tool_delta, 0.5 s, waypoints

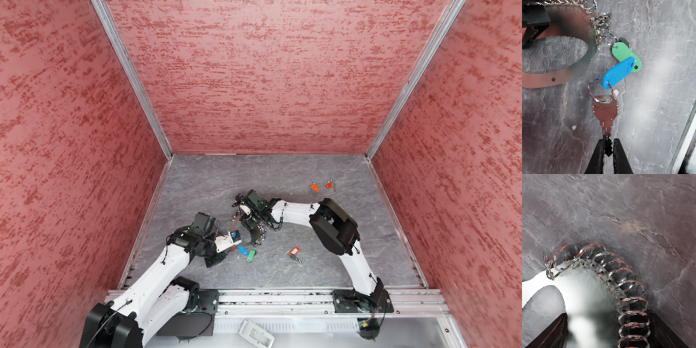R -48 868 453, -39 86 33, 66 1 75, 68. L -130 806 273, 41 90 17, 39 0 -92, 7. Camera 883, 1 77 63, 100 -1 0

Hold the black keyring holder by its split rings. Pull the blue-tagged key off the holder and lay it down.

R494506501498498502460 L496452491506500490493
